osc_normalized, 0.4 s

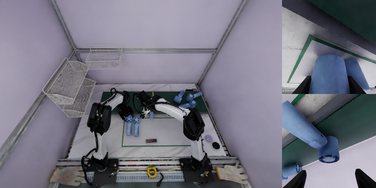R 398 -23 133, 60 -13 -79, 49 84 23, 81. L 312 147 53, -23 -28 -93, 53 -84 12, 53. Camera -118 64 894, 63 -1 -78, -1 -100 1

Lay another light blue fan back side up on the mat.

[0.000, 0.001, 0.004, 0.002, -0.002, 0.000, -0.79, -0.003, 0.001, 0.000, -0.001, 0.007, 0.000, 0.16]
